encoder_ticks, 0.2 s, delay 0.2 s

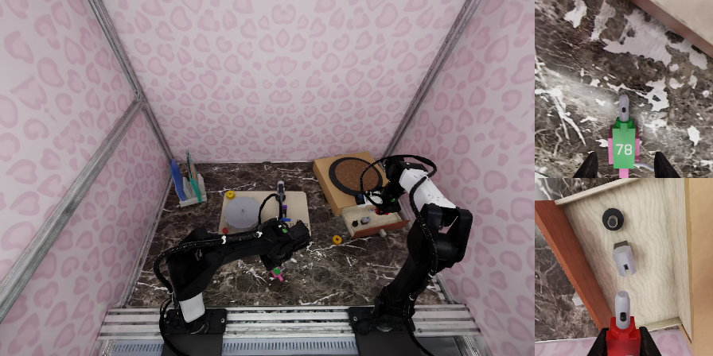R joints -12 107 90 -70 2 -98, 356 -384 124, 4 -4 -100, 100 -6 4, 22. L joints -60 102 70 -58 -10 -90, 181 45 72, 13 8 -99, 51 -86 0, 43. Camera -115 61 888, 65 0 -76, -1 -100 -1
1916,3269,3074,1250,2076,936,22,1367,3207,2844,1389,1938,1023,43

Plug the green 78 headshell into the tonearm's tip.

1852,3357,3115,1290,2076,717,19,1367,3207,2844,1389,1938,1023,43
